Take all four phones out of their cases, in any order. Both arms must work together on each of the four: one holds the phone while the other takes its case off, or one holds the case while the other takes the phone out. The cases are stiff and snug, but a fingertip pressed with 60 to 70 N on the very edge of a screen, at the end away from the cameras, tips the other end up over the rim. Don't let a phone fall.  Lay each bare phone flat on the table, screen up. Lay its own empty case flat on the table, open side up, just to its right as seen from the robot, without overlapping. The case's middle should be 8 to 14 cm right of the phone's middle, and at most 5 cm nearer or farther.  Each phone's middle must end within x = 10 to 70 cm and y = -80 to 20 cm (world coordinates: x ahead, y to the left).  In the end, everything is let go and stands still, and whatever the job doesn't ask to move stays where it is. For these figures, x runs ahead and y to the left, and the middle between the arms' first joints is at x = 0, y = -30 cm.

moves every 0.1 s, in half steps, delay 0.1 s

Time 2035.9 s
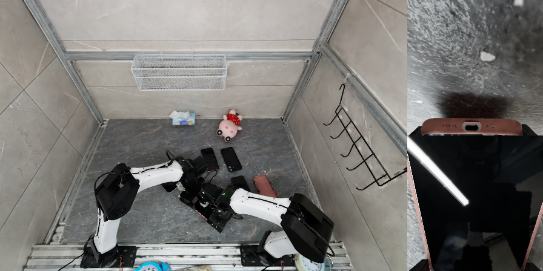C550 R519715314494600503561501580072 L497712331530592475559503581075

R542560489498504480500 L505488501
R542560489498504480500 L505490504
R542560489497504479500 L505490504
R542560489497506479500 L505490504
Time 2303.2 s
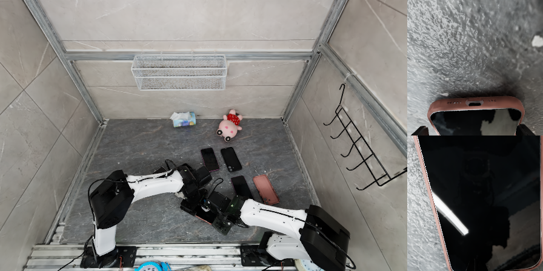C550 R520715310486598511561500579000 L496713325521597487550501587072

R548526474490502478500 L496500509
R548526474490502478500 L498500508
R548526474490502478500 L497500506
R548526474490502478500 L499500505
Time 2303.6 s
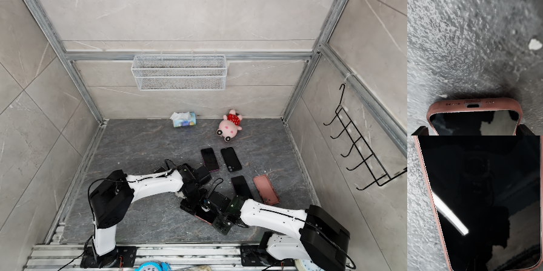C550 R520715310486598511561500579000 L496713326521597487550500587072

R548526474490502478500
R548526474490502478500
R548526474490502478500
R548526474490502478500 L500500504500498500500
R548526474490502478500 L500500507
R548526474490502478500 L500500507
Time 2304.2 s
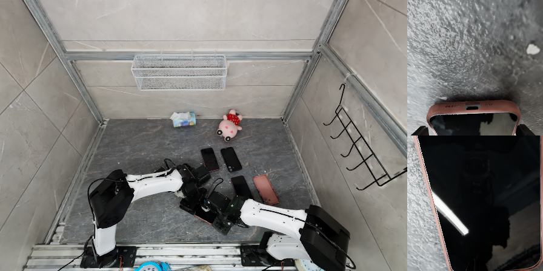C550 R520715310486598511561500579000 L495713327521597487549501587072

R548526474490502478500 L501500506
R548526474490502478500
R548528474490502478500
R548528474490502478500
R548528474490502478500
R548526474490502478500
R548526474490502478500
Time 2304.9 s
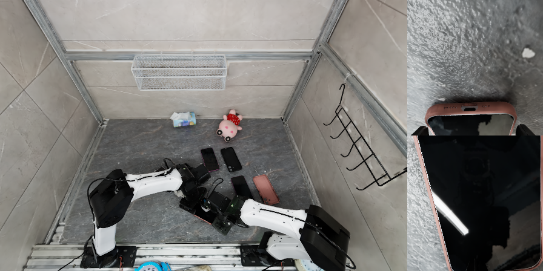C550 R520715310486598511561500579000 L495713327522597488549500587072

R548526474490502478500
R548528474490502478500
R548528474489502477500
R548528474489502477500
R548526474490502478500
R548524474490502478500
R548524474490502478500
R548526474490502478500
R548526474490502478500
R548526474490502478500 L501502497
R548526474490502478500 L503500494
R548526474490502478500 L501500495
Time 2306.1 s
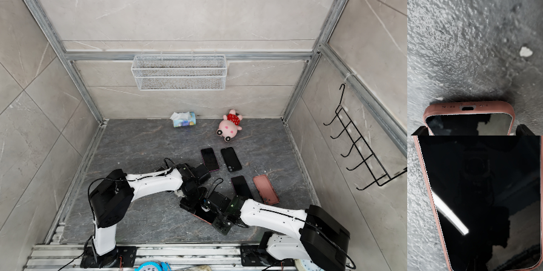C550 R520715310486598511561500579000 L495713327521597487549500587072

R548526474490502478500 L501500495
R548526474490502478500
R548528474490502478500 L500500496
R548528474489502477500
R548528474489502477500
R548526474490502478500
R548526474490502478500
R548524474490502478500 L501500495
R548526474490502478500 L503500494
R548526474490502478500 L503500494
R548526474490502478500 L501500495
R548526474490502478500
R548526474490502478500
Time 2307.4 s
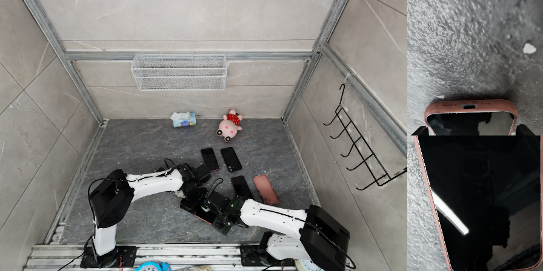C550 R520715310486598511561500579000 L496713327521597487549501587072

R548526474490502478500
R548526474490502478500
R548526474490502478500
R548526474490502478500
R548526474490502478500
R548526474490502478500
R548528474490502478500 L499498503
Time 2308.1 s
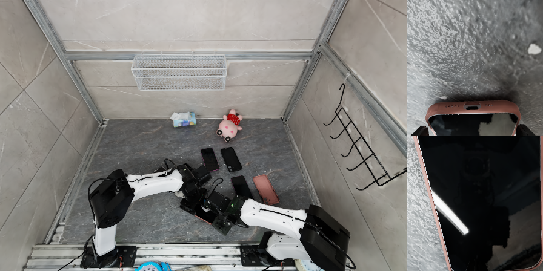C550 R520715310486598511561500579000 L496713326521597487549501587072

R548528474489502477500 L498498504
R548528474490502478500 L498498504
R548526474490502478500 L498498504
R548526474490502478500 L499498505
R548526474490502478500 L499498505
R548526474490502478500
R548526474490502478500
R548526474490502478500
R548526474490502478500
R548526474490502478500 L500498504
R548526474490502478500 L498498508
R548526474490502478500 L497498506
R548526474490502478500 L497498506
R548528474489502477500 L499498505
R548528474489502477500 L499498505
R548526474490502478500 L500498504
R549524476490502478500 L500498504
R548524474490502478500
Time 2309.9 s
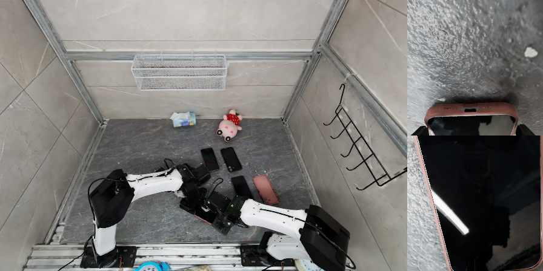C550 R520715310486598511561500579000 L495713327521597487549501587072

R548526474490502478500
R548526474490502478500
R548526474490502478500 L500504500
R548526474490502478500 L499510498499498503500
R548526474490502478500 L499510498
R548526474490502478500 L497514499
R548526474490502478500 L496518498498498504500
R548526474490502478500 L496520498496498505500
R548528474490502478500 L495524496497498506500
R548528474489502477500 L495522496497498506500
R548528474489502477500 L496522498496498505500
R548526474490502478500 L496522498496498505500
R548526474490502478500 L496522498496498505500
R548526474490502478500 L495522496496498505500
R548526474490502478500 L496518498
R548526474490502478500 L498512497
